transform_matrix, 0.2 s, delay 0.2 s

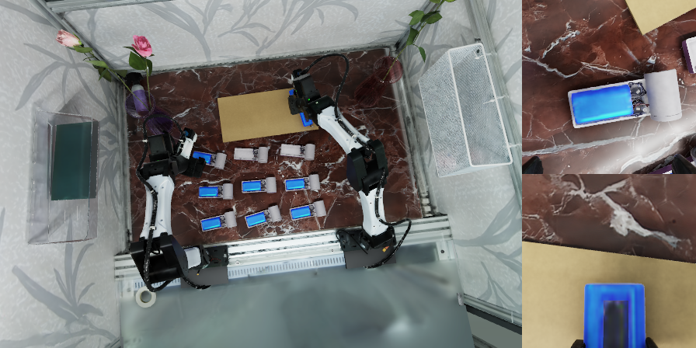R 550 -118 42, 50 10 -86, 17 -99 -2, 37. L 345 288 108, 31 -25 -92, -43 -90 10, 85. Camera 108 72 1103, 16 -2 -99, -11 -99 0
right matrix: 0.848 0.167 0.503 0.550 0.133 -0.986 0.103 -0.118 0.513 -0.021 -0.858 0.042; gripper: 0.037
left matrix: 0.848 -0.430 0.311 0.345 -0.362 -0.897 -0.253 0.288 0.388 0.101 -0.916 0.108; gripper: 0.085

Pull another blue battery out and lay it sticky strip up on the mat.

right matrix: 0.847 0.169 0.505 0.551 0.145 -0.986 0.087 -0.117 0.512 -0.001 -0.859 0.024; gripper: 0.000
left matrix: 0.897 -0.369 0.242 0.335 -0.329 -0.925 -0.191 0.301 0.294 0.092 -0.951 0.100; gripper: 0.086
